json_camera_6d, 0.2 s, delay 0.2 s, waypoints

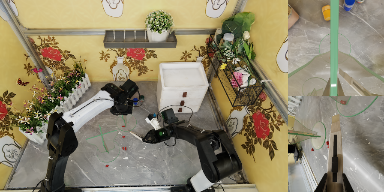R 12 229 873, -76 41 51, 59 9 80, 25. L -106 87 891, 0 39 92, 100 4 -2, 5. Camera 894, 1 -64 -76
{"right": {"position": [0.012, 0.229, 0.873], "rotation": [-0.281, -0.908, 0.312, 0.590, 0.093, 0.802], "gripper": 0.025}, "left": {"position": [-0.106, 0.087, 0.891], "rotation": [0.047, -0.921, 0.387, 0.999, 0.044, -0.016], "gripper": 0.005}}

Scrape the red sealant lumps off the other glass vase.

{"right": {"position": [0.030, 0.220, 0.875], "rotation": [-0.234, -0.920, 0.313, 0.612, 0.111, 0.783], "gripper": 0.000}, "left": {"position": [-0.104, 0.088, 0.893], "rotation": [0.041, -0.919, 0.392, 0.999, 0.037, -0.020], "gripper": 0.000}}
